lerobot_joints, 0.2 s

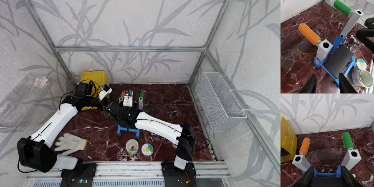R joints 63 99 92 -47 60 50, 317 -12 289, 90 -13 -41, -15 -99 0, 49. L joints -14 82 74 -42 39 19, 330 111 260, 33 -73 -60, -80 -55 23, 38. Camera -119 -61 903, 63 -1 -77, -1 -100 1
{"right_j1.pos": 63.4, "right_j2.pos": 98.9, "right_j3.pos": 91.7, "right_j4.pos": -47.2, "right_j5.pos": 59.6, "right_j6.pos": 49.6, "right_grip.pos": 54, "left_j1.pos": -14.0, "left_j2.pos": 82.1, "left_j3.pos": 74.4, "left_j4.pos": -42.0, "left_j5.pos": 38.5, "left_j6.pos": 19.4, "left_grip.pos": 42}

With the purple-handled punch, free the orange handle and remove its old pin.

{"right_j1.pos": 64.8, "right_j2.pos": 106.9, "right_j3.pos": 100.3, "right_j4.pos": -53.7, "right_j5.pos": 60.1, "right_j6.pos": 53.8, "right_grip.pos": 55, "left_j1.pos": -10.6, "left_j2.pos": 87.4, "left_j3.pos": 83.1, "left_j4.pos": -51.6, "left_j5.pos": 32.5, "left_j6.pos": 36.4, "left_grip.pos": 35}
